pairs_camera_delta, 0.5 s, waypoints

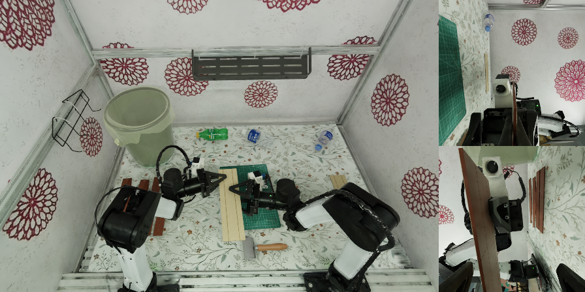R 52 179 802, -98 -7 20, 10 69 71, 93. L 12 116 825, 95 -25 19, -1 -64 -77, 2. Camera 878, -2 -64 -77

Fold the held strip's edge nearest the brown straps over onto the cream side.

R: position x=+1 y=-14 z=-18 rotation rx=+4.2 ry=-3.3 rz=+3.3 grip=+1 | L: position x=-3 y=-2 z=+1 rotation rx=-0.1 ry=+0.0 rz=-0.9 grip=-2
